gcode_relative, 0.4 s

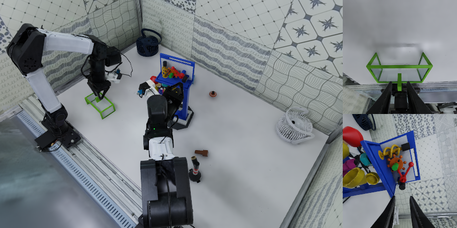R 342 -61 262, 95 31 -3, 11 -27 96, 26. L 211 292 78, -24 2 -97, -8 -100 0, 28. Camera -112 -423 856, 46 40 -79, 66 -75 0

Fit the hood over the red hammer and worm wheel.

T1 G91 G1 X0.0 Y0.0 Z0.0 A0.0 B0.0 C0.0 S25.7
T2 G91 G1 X-5.9 Y-0.2 Z-8.8 A-0.1 B0.7 C0.0 S28.5
